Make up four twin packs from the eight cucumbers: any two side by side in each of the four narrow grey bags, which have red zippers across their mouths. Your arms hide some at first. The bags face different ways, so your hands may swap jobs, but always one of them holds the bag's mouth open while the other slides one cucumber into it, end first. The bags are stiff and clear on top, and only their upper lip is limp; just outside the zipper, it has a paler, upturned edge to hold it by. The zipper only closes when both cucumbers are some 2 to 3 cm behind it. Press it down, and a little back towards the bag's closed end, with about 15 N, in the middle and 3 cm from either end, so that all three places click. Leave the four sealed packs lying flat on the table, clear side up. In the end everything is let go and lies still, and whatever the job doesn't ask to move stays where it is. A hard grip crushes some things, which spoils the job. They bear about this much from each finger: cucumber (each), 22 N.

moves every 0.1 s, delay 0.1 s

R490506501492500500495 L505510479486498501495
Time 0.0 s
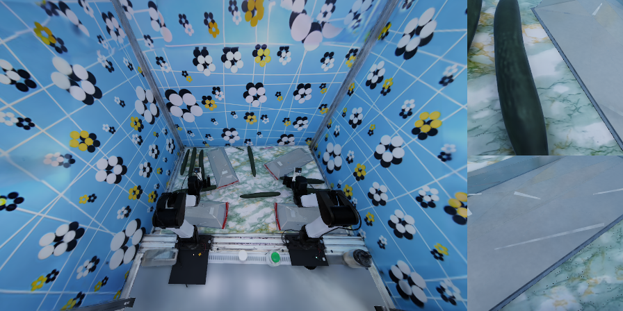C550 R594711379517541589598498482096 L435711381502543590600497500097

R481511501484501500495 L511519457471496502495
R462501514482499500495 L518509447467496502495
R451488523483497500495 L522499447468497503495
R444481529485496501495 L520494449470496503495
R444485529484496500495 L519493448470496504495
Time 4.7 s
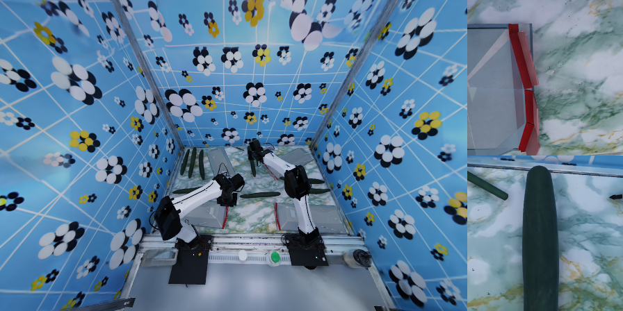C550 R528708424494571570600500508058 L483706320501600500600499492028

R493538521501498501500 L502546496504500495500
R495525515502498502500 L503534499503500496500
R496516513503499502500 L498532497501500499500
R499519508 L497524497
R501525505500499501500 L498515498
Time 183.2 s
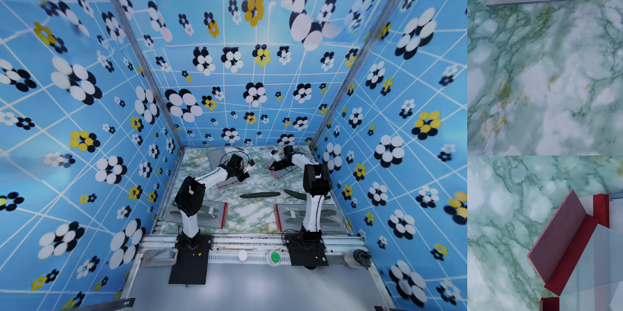C550 R559717400451582528582533547001 L505700374552582525544500410031

R510502508517506472500 L410477457482512528500
R511503507517506472500 L412473459484511526500
R511503506516505474500 L428474471488507520500
R510503504515504477500 L443478481492503515500
R512506502511503483507 L465486483493502510500
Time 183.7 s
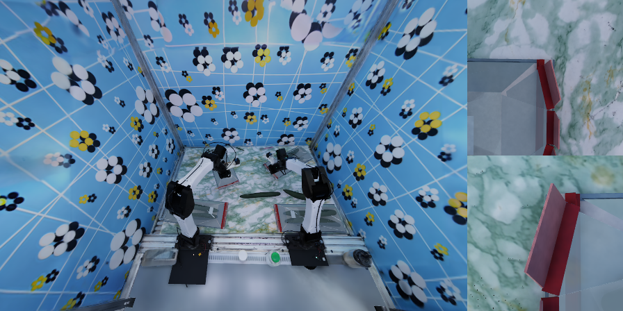C550 R560721401478587544587498549001 L479689371533593516539502408031

R514510499508502488507 L481493482494502506500
R513511497503502494506 L490497481494503504500
R511511494500503497500 L493497483494502503500
R512514491497503497500 L494497484495502502500
R513517489495504497500 L495496485495501502500
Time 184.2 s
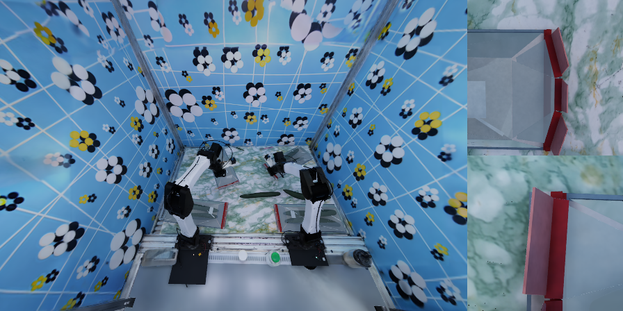C550 R560724401481585549586490550004 L476689370530594514538501408031

R514521485493504496500 L496496488496501502500
R515525481491504496500 L497496491
R516529478489504495500 L498497495
R518533474487504494500 L499499497
R519539468484505494500
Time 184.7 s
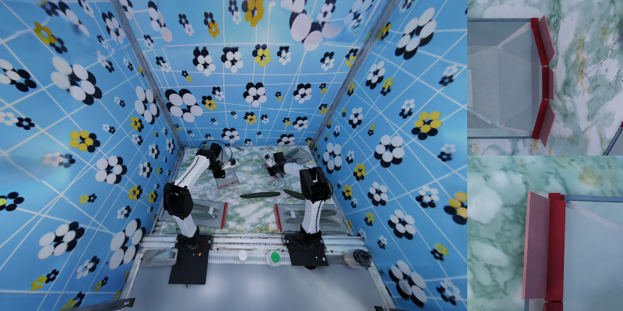C550 R560724401481585550586490550004 L475687367529595510537499407031

R521545462481505493500
R524554452477505491500
R527562443472505490500
R533575425464506487500
R540588408457507485500
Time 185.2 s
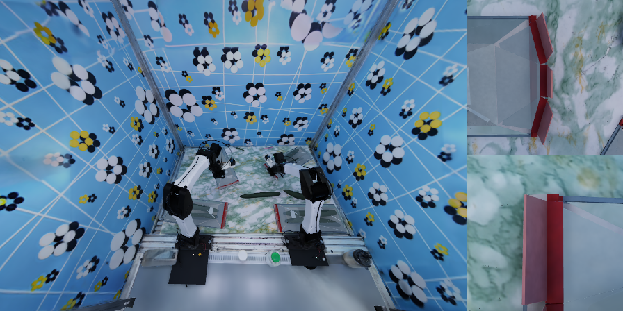C550 R560724402481584550586489550005 L475687367529595510537498407031

R539587408457507485500
R538583410458506485500
R537582409457506486500
R537581409457506486500
R537581409457506486500
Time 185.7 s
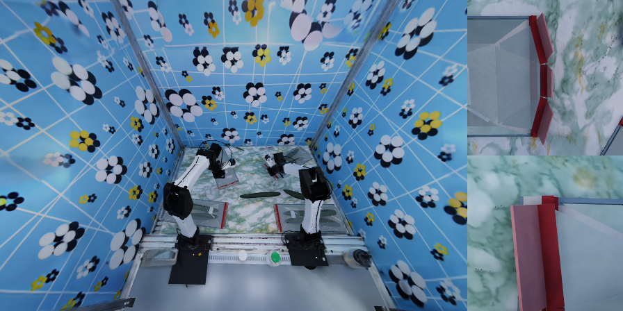C550 R561725402482584551586489549006 L475687367529595510537499407031

R537581409457506486500
R537581409457506486500
R537581409457506486500
R527558433469505490508
R517535457480503494508
R510519473488502497505
R506505488494502500500
R507494482491503500500
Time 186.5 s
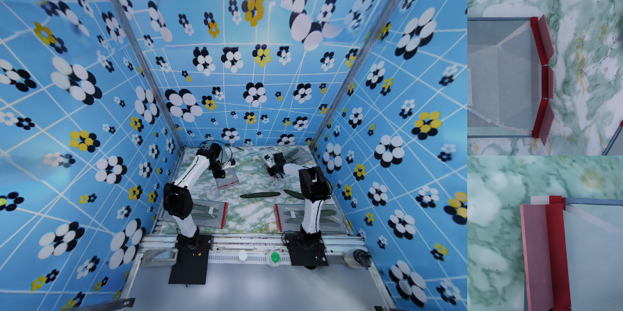C550 R560725402481584551586489550013 L475687367529595510537499407031

R509483476488503500500
R509470479489503500500
R508458486493503501500
R508460509500504500495
R509468527504505498495
